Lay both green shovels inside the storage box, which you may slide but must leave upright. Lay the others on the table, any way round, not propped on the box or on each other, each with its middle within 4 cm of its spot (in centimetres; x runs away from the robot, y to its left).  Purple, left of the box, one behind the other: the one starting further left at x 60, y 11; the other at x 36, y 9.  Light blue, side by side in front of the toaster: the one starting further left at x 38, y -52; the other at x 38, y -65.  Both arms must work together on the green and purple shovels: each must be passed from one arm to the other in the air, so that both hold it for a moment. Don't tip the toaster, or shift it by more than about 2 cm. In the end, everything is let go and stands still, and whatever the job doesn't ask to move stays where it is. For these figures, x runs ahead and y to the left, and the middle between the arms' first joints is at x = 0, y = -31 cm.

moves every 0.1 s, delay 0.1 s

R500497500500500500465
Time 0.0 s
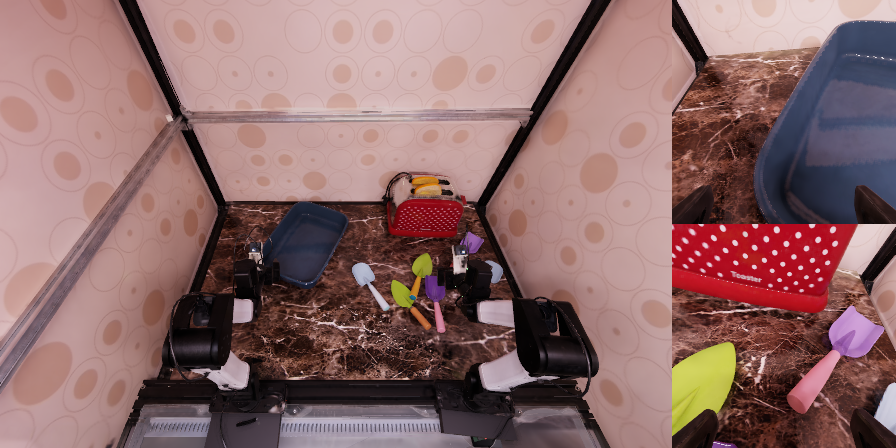C550 R600705378509550586598480502089 L434703380492542590599510504089

R500493500499501501465
R502488502496503504482
R504482505494506507500
R506479510490511512500
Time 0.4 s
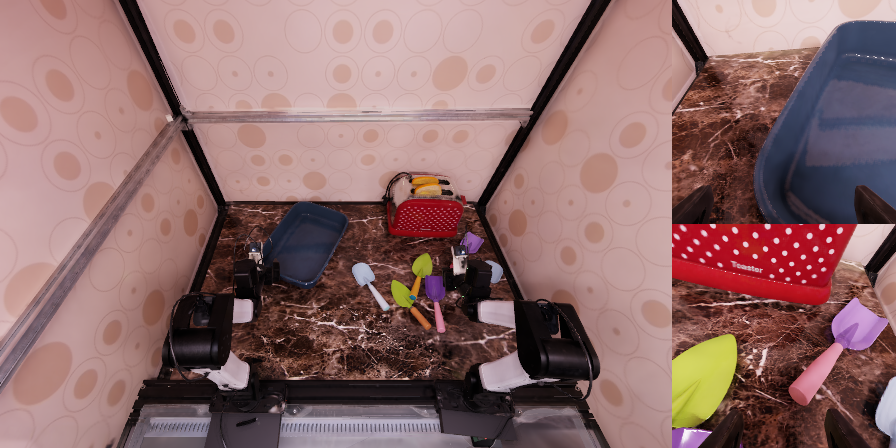C550 R600706378509554584598481502054 L434703380492542590599510504089

R508486509485516516500
R510497505479521518500
R511505501475525520500
R512512499472528519500
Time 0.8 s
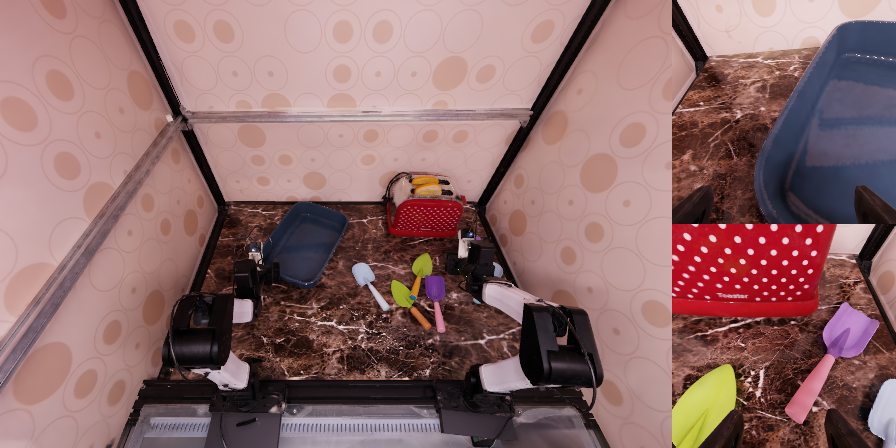C550 R602698384511563577599494490054 L434703380492542590599510504089

R513515496470530519500
R513514493470532516500
R513511491471533514500
R512510489473531511500
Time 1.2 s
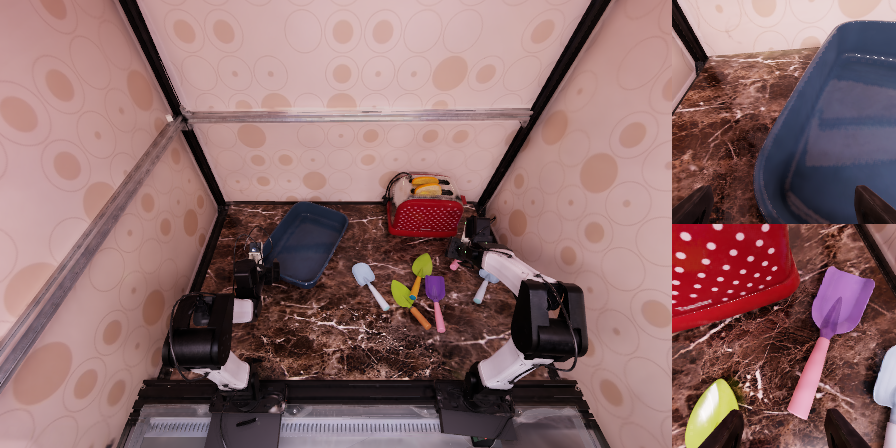C550 R606699389516582555593505465054 L434703380492542590599510504089

R511509487475528508500
R509508485479523505500
R508506485483519503500
R506505485488513501500
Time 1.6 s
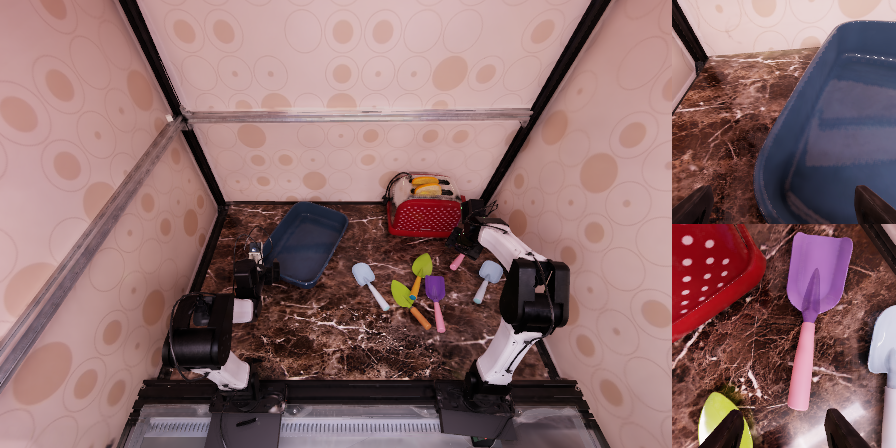C550 R608700390519592534582504443054 L434703380492542590599510504089

R505503487492509500500
R504502490495506500500
R504500494497504499500
R504499497498503499500
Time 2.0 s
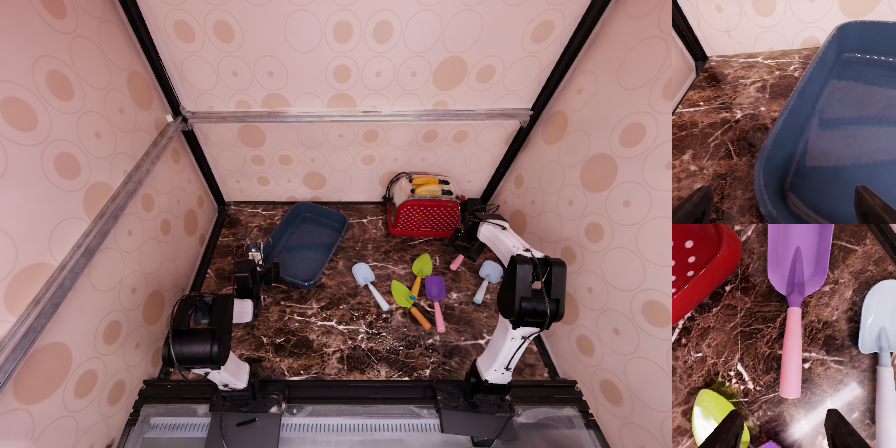C550 R608701388520595526578501437054 L434703380492542590599510504089

R504499498498502499500
R504499499
R503500499
R502501499
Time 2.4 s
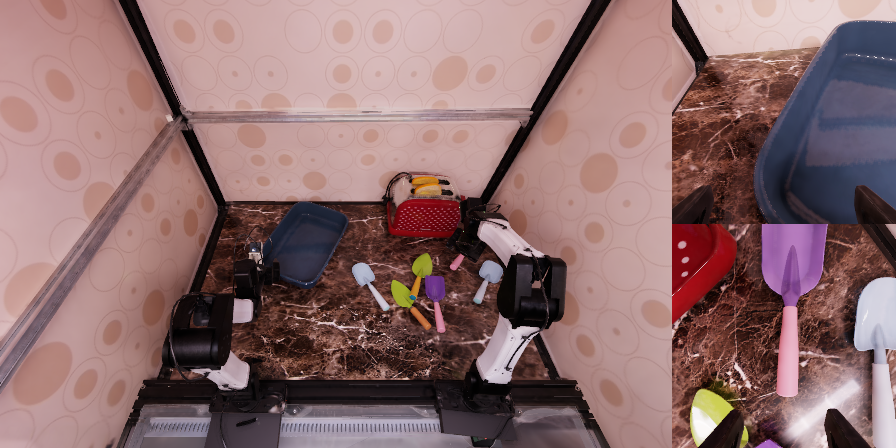C550 R609701387521595524577500436054 L434703380492542590599510504089

hold
hold
hold
hold
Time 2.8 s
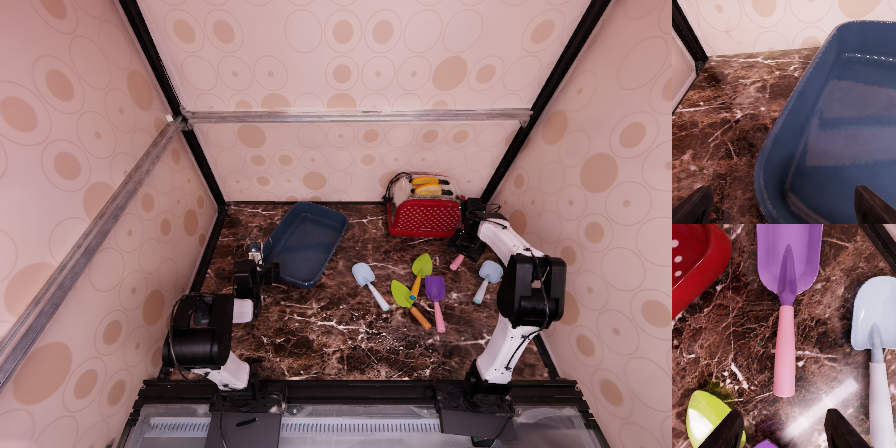C550 R609701387521595523576499435054 L434703380492542590599510504089

hold
R501503501
R502506502501501500500
R504517505
R506528507501502499500
R507542506
R506551503500503500500
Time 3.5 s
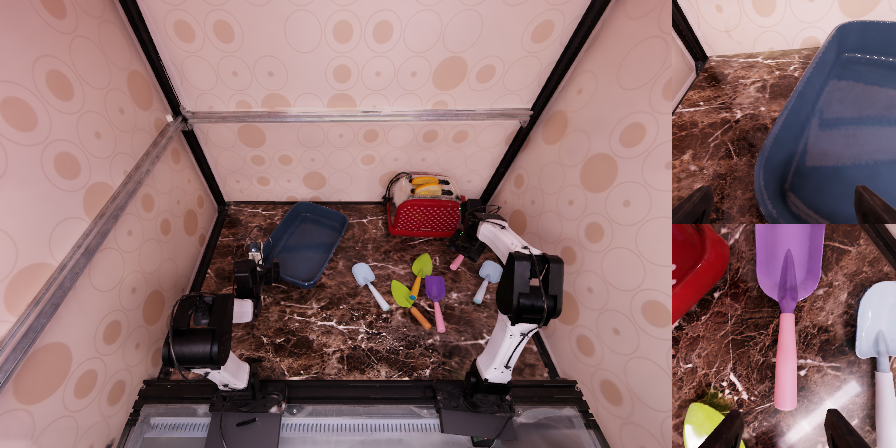C550 R611705388522595524575499434054 L434703380492542590599510504089

R504547502
R502540504
R501525505503500500500
R500516505503500500500
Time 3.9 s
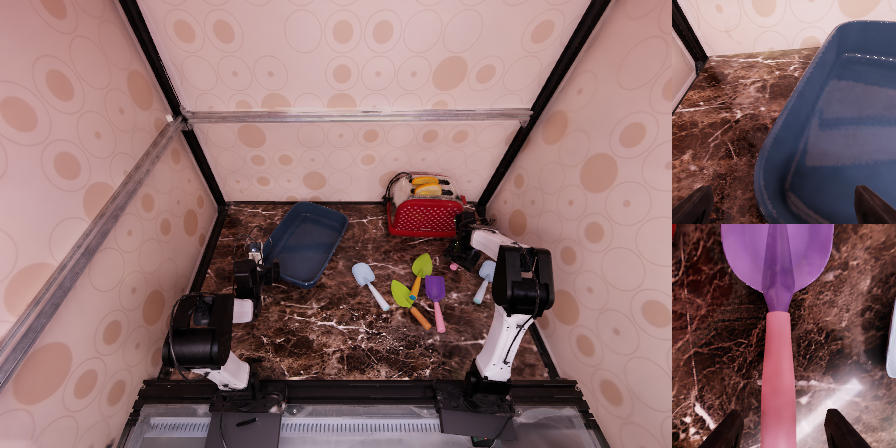C550 R612720388522595521574497433054 L434703380492542590599510504089

R500509502503500500460
R500508499501500500460
R499508497500500500465
R499507496499500500477
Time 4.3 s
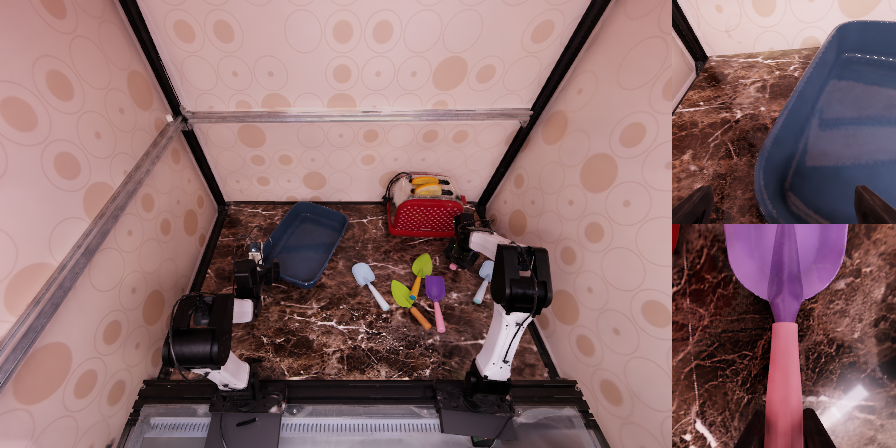C550 R612721390523595524574499433023 L434703380492542590599510504089

R499507496499500500478
R499507496499500500478
R499507495
R498506495
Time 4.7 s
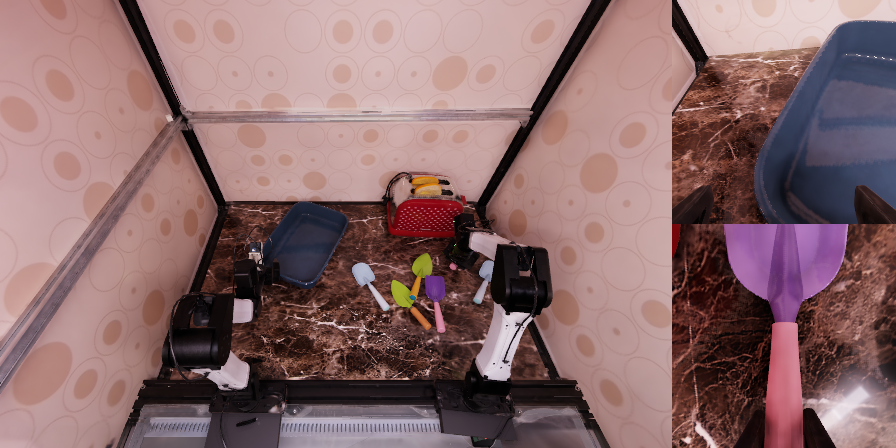C550 R613722390523594525574499433023 L434703380492542590599510504089

R498505494
R497505494
R497504494
R497504494
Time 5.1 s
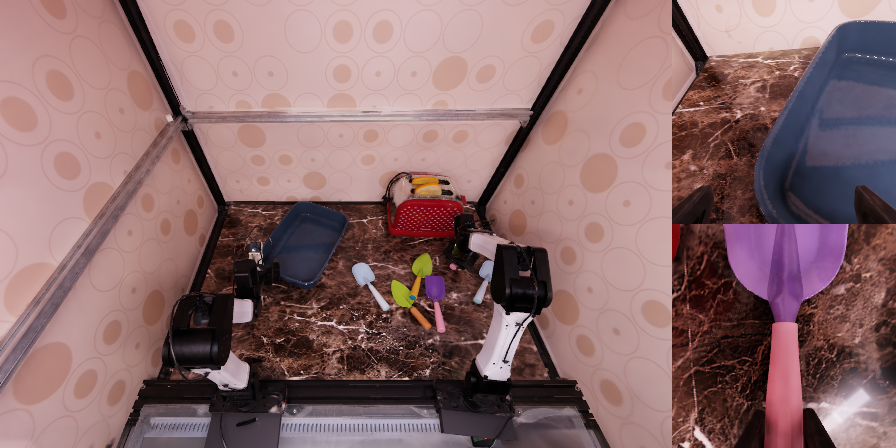C550 R613722391524594525574500433023 L434703380492542590599510504089

R498504494
R498503495
R498503495
R498503495
R499503495
R499503495
R499503495
R499503495
R499503495
R499503495
R499503495
R499502496
R499502496
R499502496
R499502496
R499502497
R499501497
R499501498
hold
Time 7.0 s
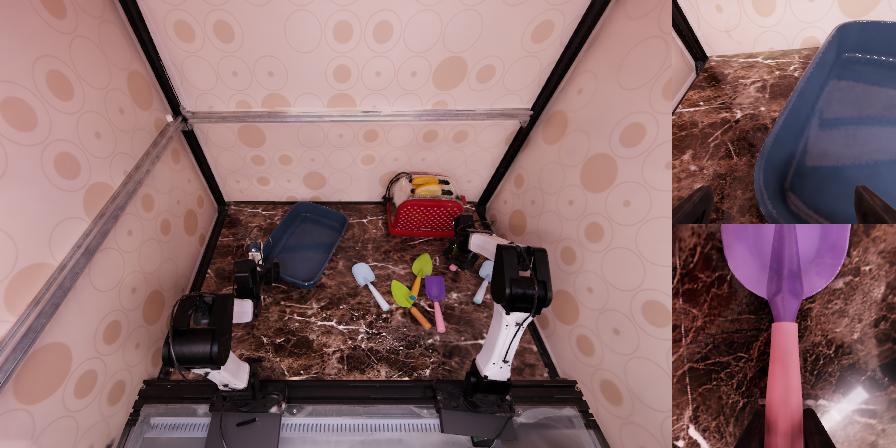C550 R613722390524594524574499433023 L434703380492542590599510504089

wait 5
R500500502
hold
R501500502
R501496498 L500495500
R500491495 L500489500
R499479486 L501474500
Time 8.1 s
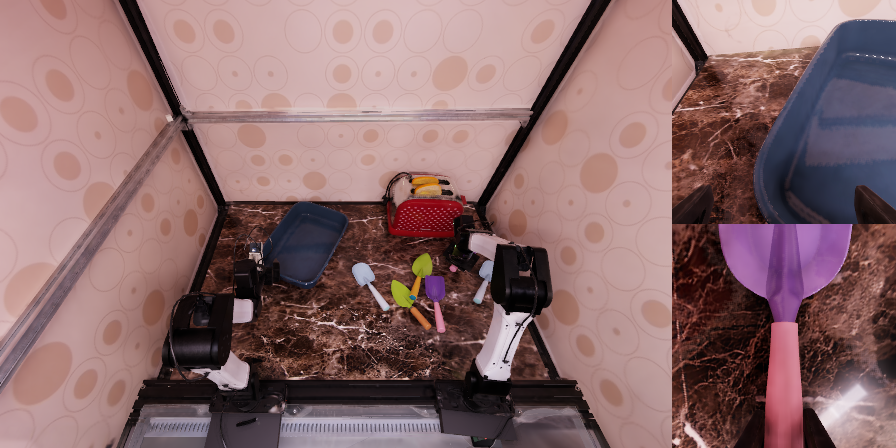C550 R613723389523594523574498433023 L435704380492543590599510504089

R498466477502500501490 L501456502502500499500
R489452475508500503490 L508445503505502493465
R481440483516500505490 L515448500505504487465
R466433500529500510490 L529466494503508476482
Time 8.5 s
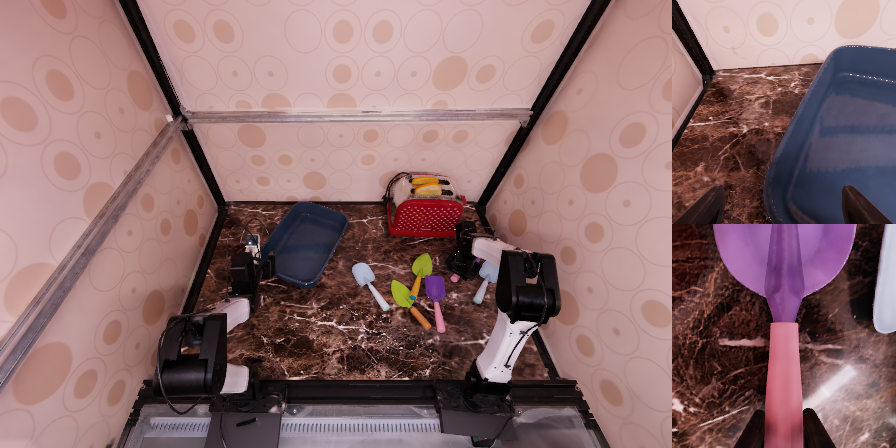C550 R609721375518597513574496433023 L435691380493539592600508504064

R453429517539500514490 L541478491501512468500
R437429525546498521490 L553482491501517459500
R427427530550498527490 L560479490501519453500
R421424532551496533490 L564476488499522450500
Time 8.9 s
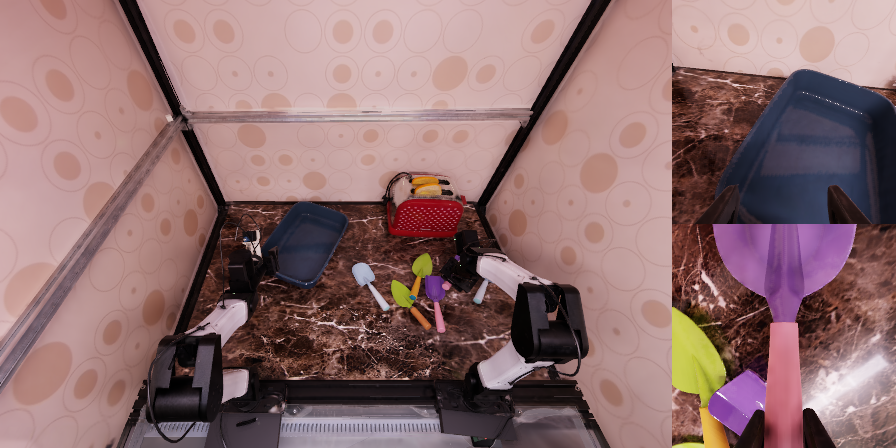C550 R594711364501596528573519434023 L446685379513537592598479495055

R418419534550495537490 L566473487497523449500
R415414534548492540490 L566469486494525450500
R413409532546489542490 L566468486491526452500
R411405528543486544490 L566471486486528455500
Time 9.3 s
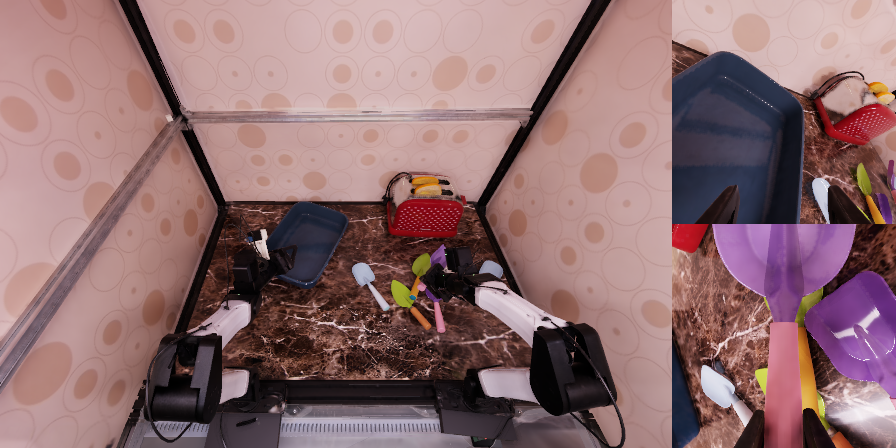C550 R569704361469581549562556446023 L465680376546527585574436480055

R410399525542483546490 L565469486484530457500
R409394521540480547490 L564463487482531460500
R408391517538477548490 L562460487480532462500
R413393514535475545490 L558461486480531468500
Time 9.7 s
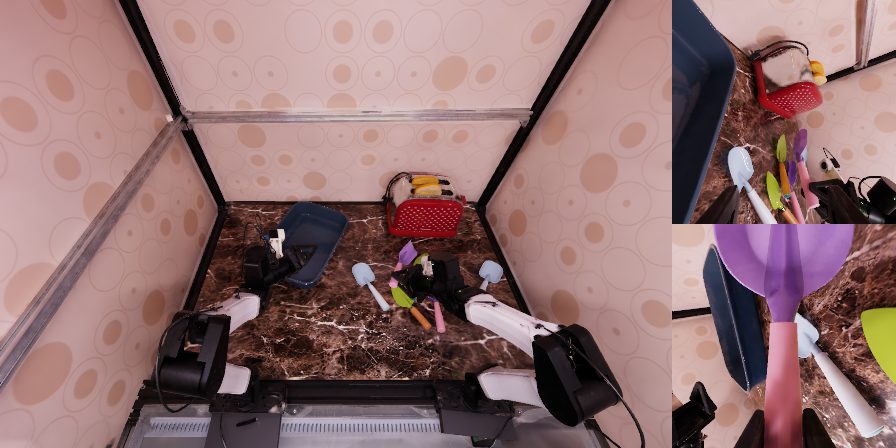C550 R543694360434555551541583463023 L484676372575517564536408482055

R420394508533475542490 L553464485479530473500
R436395508532479537490 L541470486482525480500
R447392509533483534490 L532474488485521485500
R466399511532489528490 L519480491491514490500
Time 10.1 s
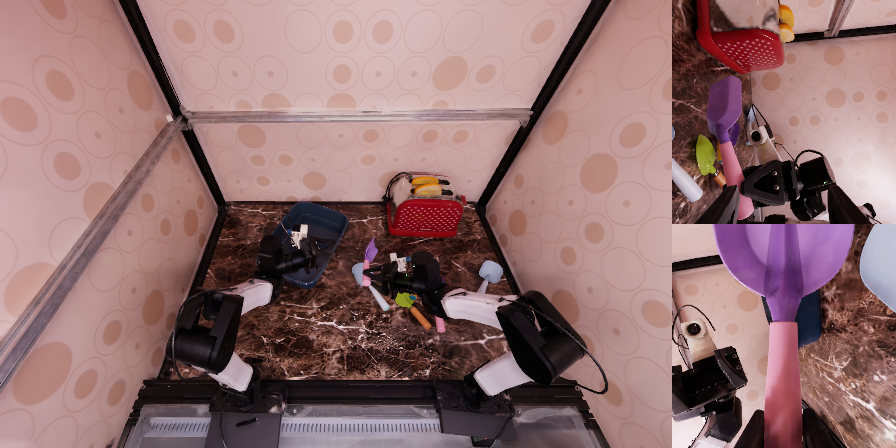C550 R520688359412531535522593471023 L500669369592506539508400497055

R479411510530494522490 L512485494495509494500
R489421509528498518490 L506488496499505496500
R492428509527500515490 L504490498501503497500
R493431509526500514490 L503490499502503498500
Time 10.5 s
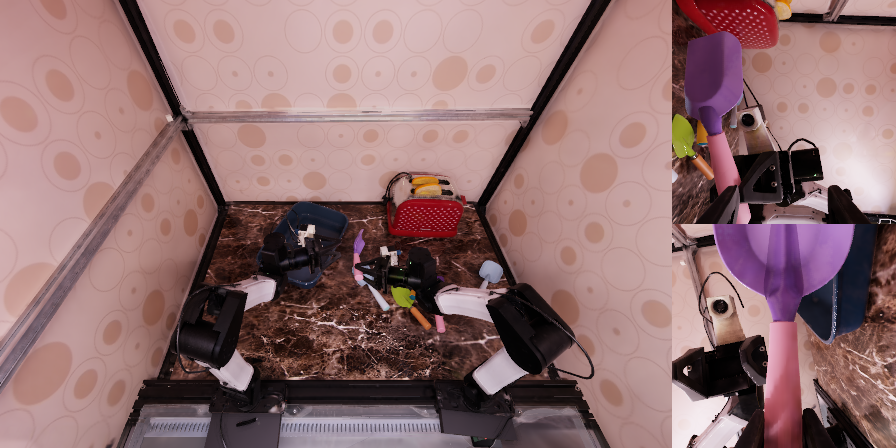C550 R515681359407520530513596476023 L503667368595503532502400505055

R494433510526501513490 L503491499502502499500
R494434510526501513490 L503492499502502499500
R495438509525501512490 L502493500
R498448505522501510490 L501495500
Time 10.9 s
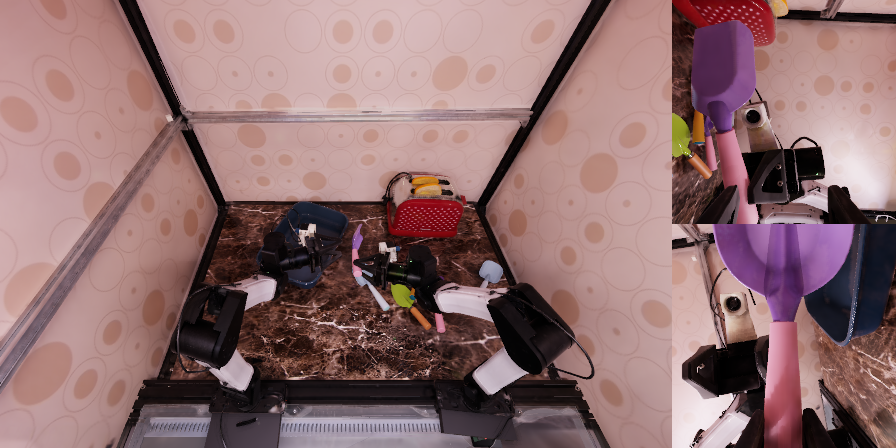C550 R513676360406515530510598481023 L504666367595502531501400504055

R500459503518502508490 L501497500
R501469502514501507490
R501479502510501505490
R501487502507501503490
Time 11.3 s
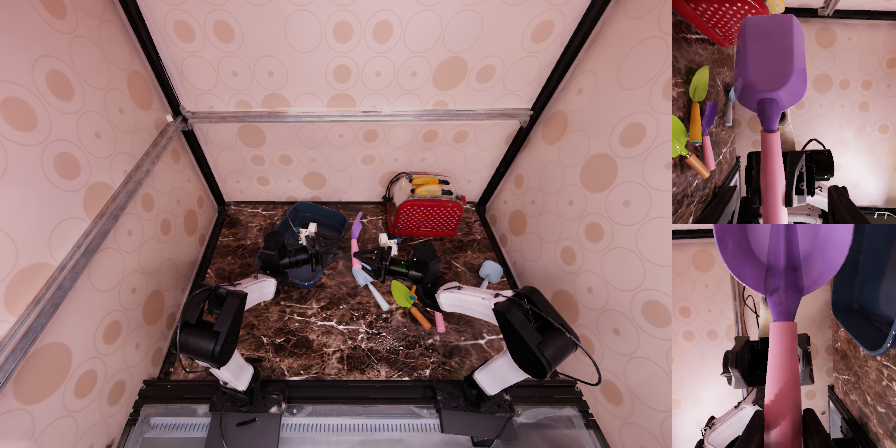C550 R513667361405505531504600494023 L504665367595502530501400503055

R501492502504501502490
R501496501
hold
hold
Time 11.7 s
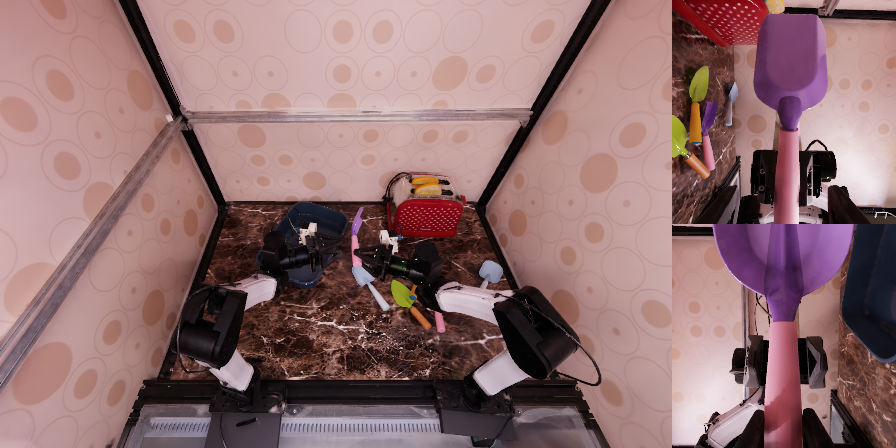C550 R513664361405502532501600499023 L504665367595502530501400503055

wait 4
R500502500
hold
hold
hold
L505499502
L510499504501501500500
L521498507
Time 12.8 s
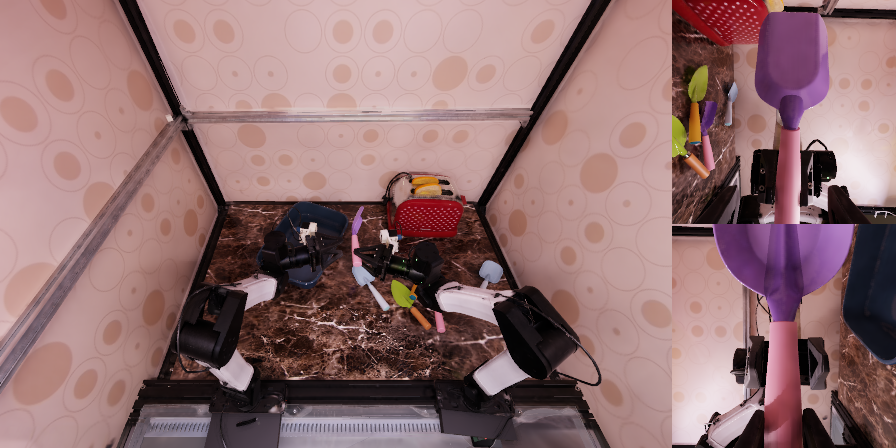C550 R513664361405501532501600499023 L505664367596501529500400503055

L529499511501501500500
L531500513
L528501513501499501500
L518503512
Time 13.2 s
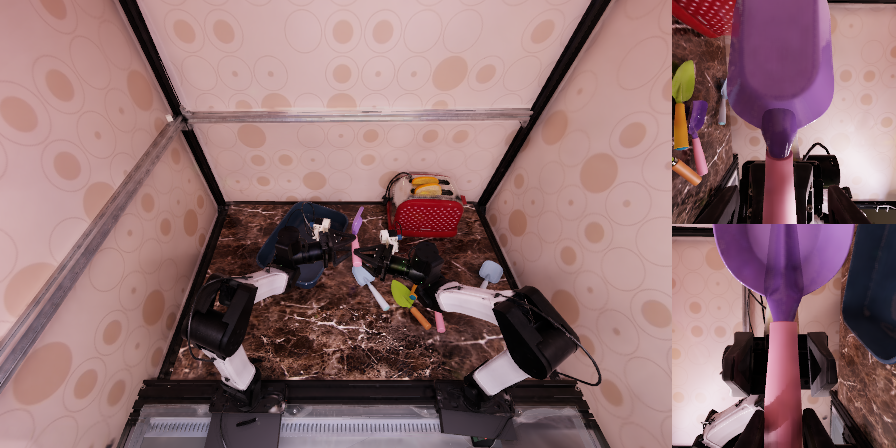C550 R513664361405501532501600499023 L515663369597500524500400501055

L510504510499497501500
L503506507498497502460
L501507506498497502460
L500507504498497502464
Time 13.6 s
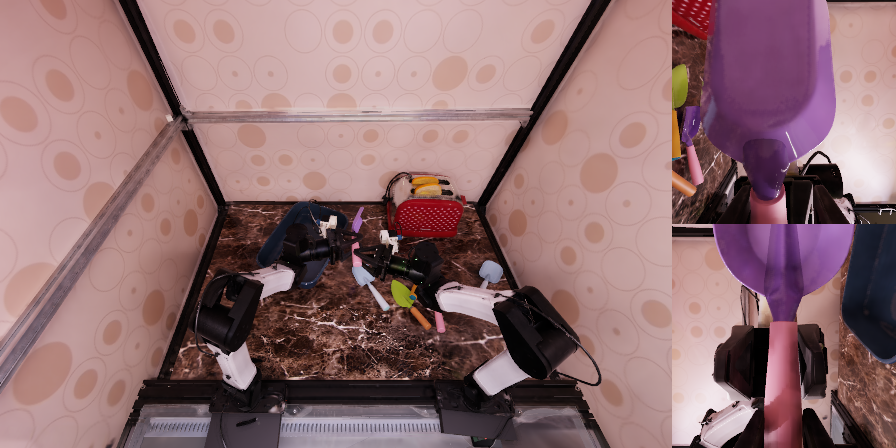C550 R513664361405501532501600499023 L519663371597500525500400500028

R500504500 L499503504500498501481
R500504500 L500503504500498501482
R500504500 L500504504500498501482
R500504500 L500503504
R500504500 L499503504
R500504500 L499503503
R500504500 L499503503
R500504500499500499532 L499503503
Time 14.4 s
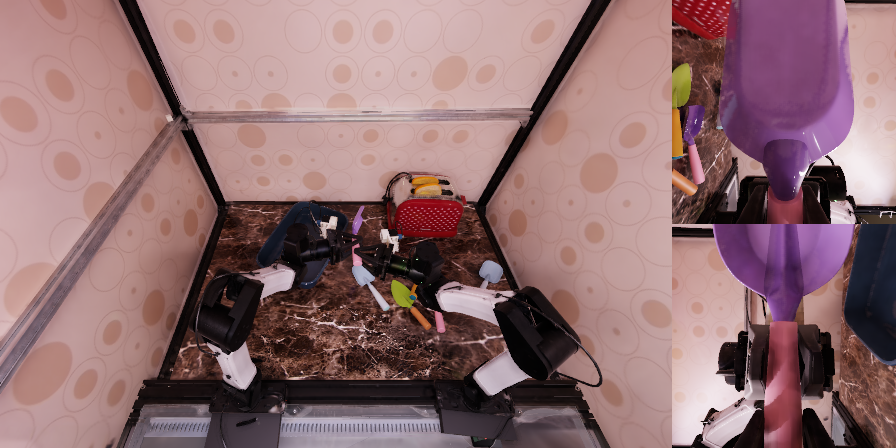C550 R513663361405501533501600499023 L519663371597501525501400501019

R500504500499500499532 L499503503
R500503500499500500526 L499502502
L500498497
R503501499 L498495494
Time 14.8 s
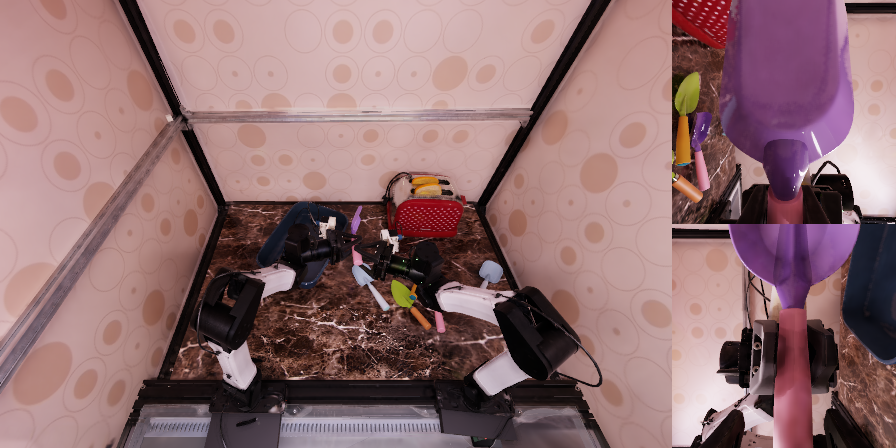C550 R513664361406502533501600499053 L519665373596503529503400501019

R505501498 L495495493
R516502494500501499500 L482496491501501500490
R526503489501501498500 L471497487501499501490
R538504485502505494500 L451500484503492506490
R544506481504508491500 L439499482507487510490
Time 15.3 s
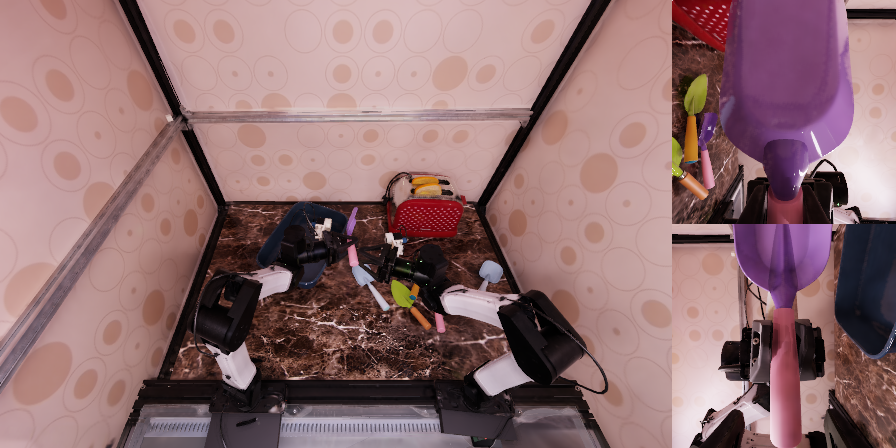C550 R518666360406504535503600496053 L513667373595505532504400502019

R546516478504511483484 L431503483509482519490
R547527479503515476484 L428510486509477526490
R550538480501516468491 L425521488505476534490
R554548480499517463500 L424533488501476539490
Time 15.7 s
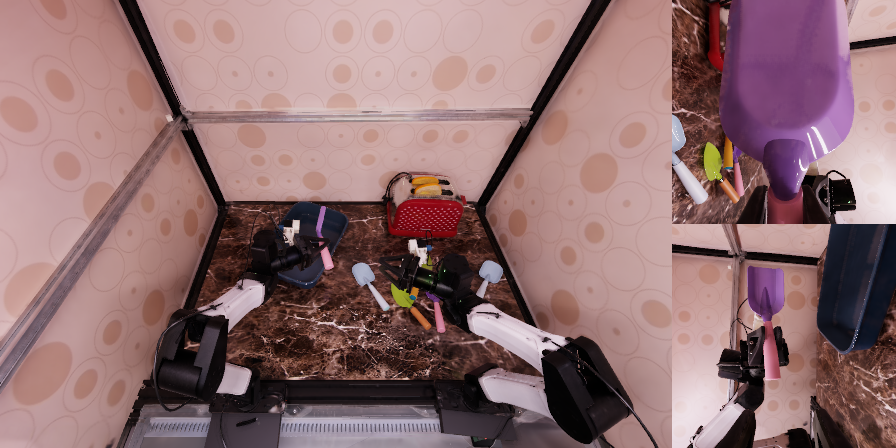C550 R533666353412513546516599502038 L492664370584515552522403493019

R559557480495516458500 L422541488495480544490
R561563477491513455500 L422542487490483546490
R562565474488509453500 L421536485487489547490
R562559472487505452500 L421530482485494547490
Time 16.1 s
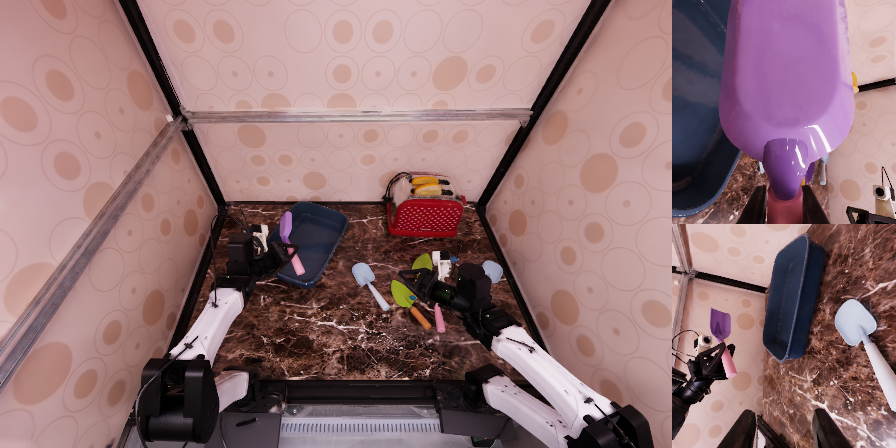C550 R549676348431541559549587497038 L466672369556545570560420504019

R562549471486499453500 L422529478480500546490
R562543470485495454500 L423532477475505545490
R559545470483491458500 L424535475469510542490
R553548469481488462500 L425534473465514538490
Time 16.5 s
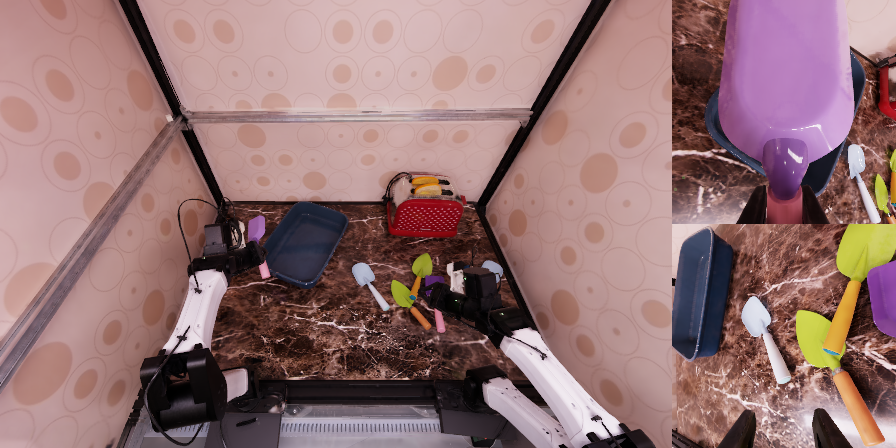C550 R567690342458573554580558486038 L440678368524575562589457517019

R543547472483487470500 L435535474466516531490
R533541477487488477500 L444537475468517524490
R521529484492490485500 L463547478475514515490
R512522487494493490500 L477554484481511509490
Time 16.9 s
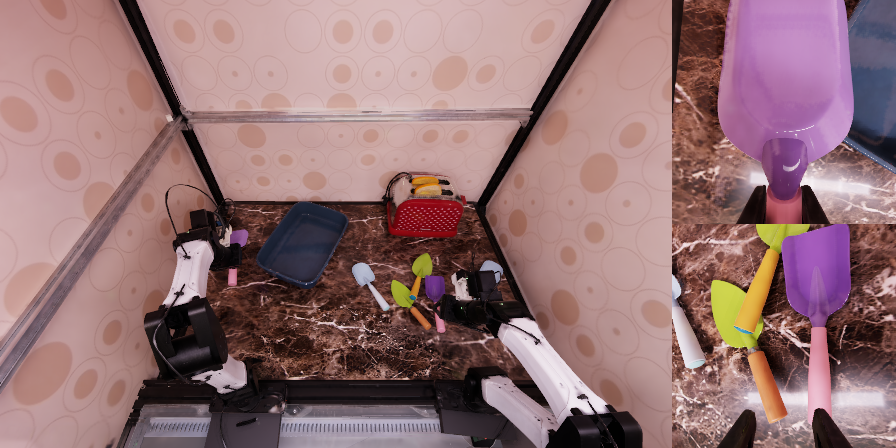C550 R580703336477589539594530486038 L418688365503594534599492513019

R507513492496495494500 L490556491489507504490
R504508494498497497500 L497557497495503501490
R503506495498498498500 L499546501
R502505495 L500533504
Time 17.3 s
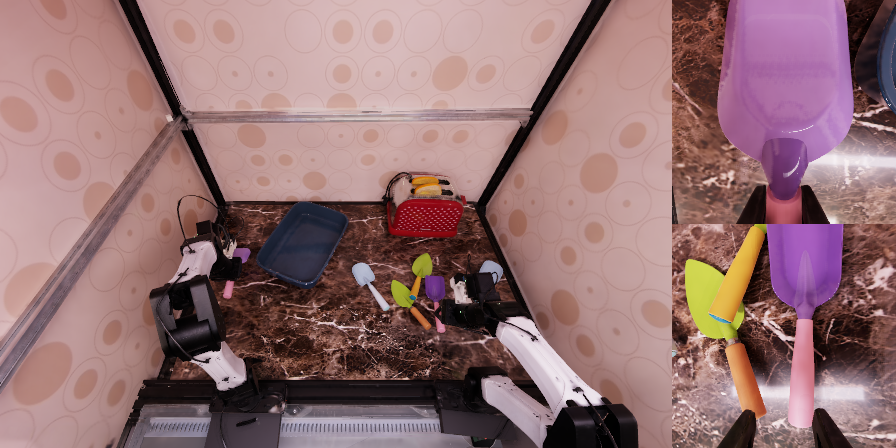C550 R582707334480591535596525490038 L415706362500598521600499505020

R502504496 L500516505
R502504496 L501508502
R502504496 L503505498
R501503496 L504506495499499498490
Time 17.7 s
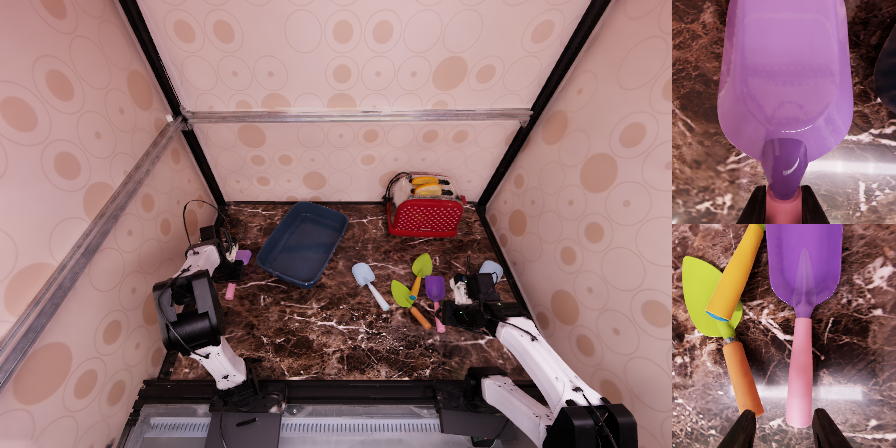C550 R582707334481592535597524491038 L413710364498597524600501504020

R501502497 L505507493498499497490
R500501498 L505505493498498497490
L503503496498498498490
L502501498
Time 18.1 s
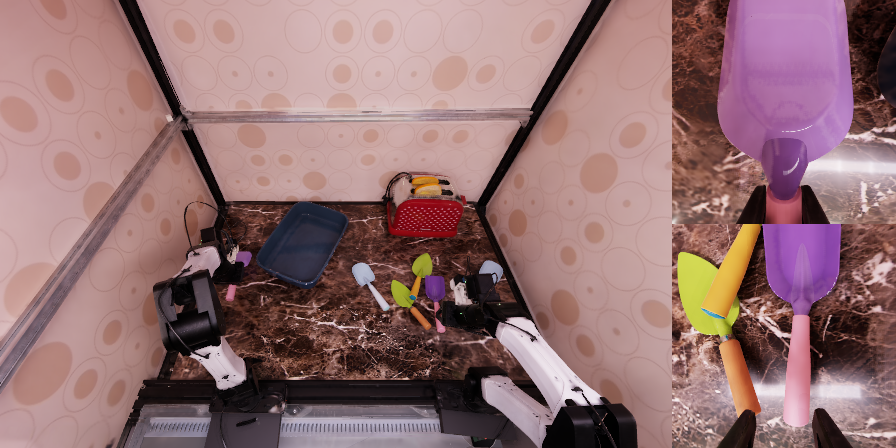C550 R582708333481592534597523491038 L414712363498597523600501504020

L502501498
L502500498
L502500499
L501500499
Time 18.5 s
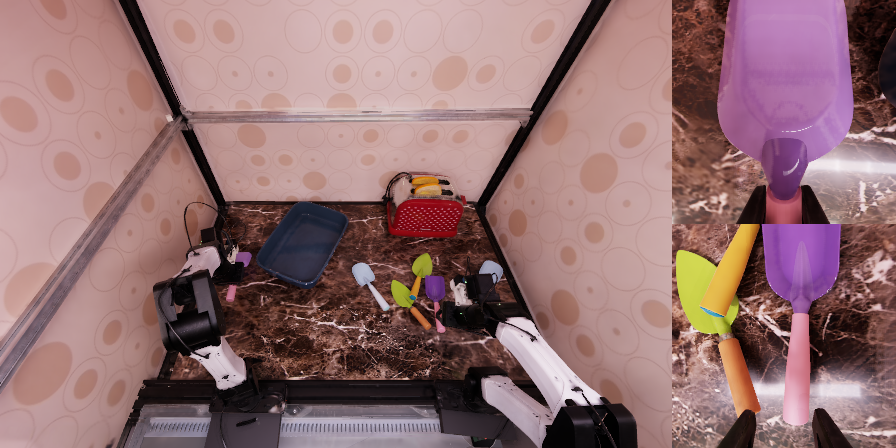C550 R582708333481592534597523491038 L414712363499598522600500506020

hold
hold
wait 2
R500502501497501497500 L501504502501501500490
R501503502495501494500 L501509502502501500490
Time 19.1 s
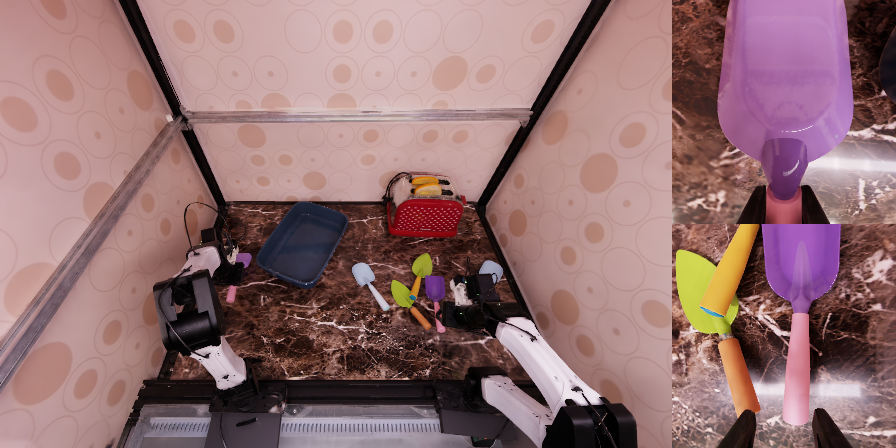C550 R583708333481592533597523491038 L414712362499598521600500506020

R501510505491501488500 L501517503503501500490
R502512510490501484500 L501524502503501500490
R503519513493502484500 L500524503503501500490
R505525513496503485500 L499519505504501500490
